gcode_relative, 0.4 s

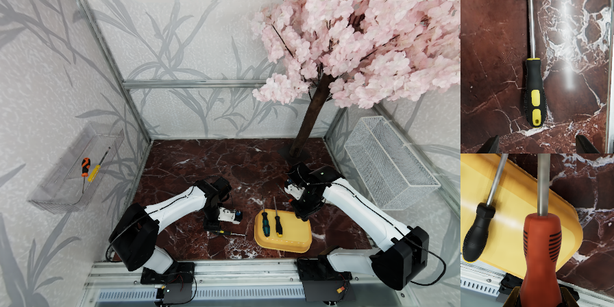R 171 -221 162, -4 -2 -100, 42 -91 0, 29. L 161 114 81, -15 -15 -98, -98 12 13, 60. Camera -121 63 886, 64 -1 -77, -2 -100 0

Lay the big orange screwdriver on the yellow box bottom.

T1 G91 G1 X-37.7 Y-22.2 Z-39.7 A0.3 B-0.7 C-16.3 S18.6
T2 G91 G1 X0.0 Y0.0 Z0.0 A0.0 B0.0 C0.0 S59.9
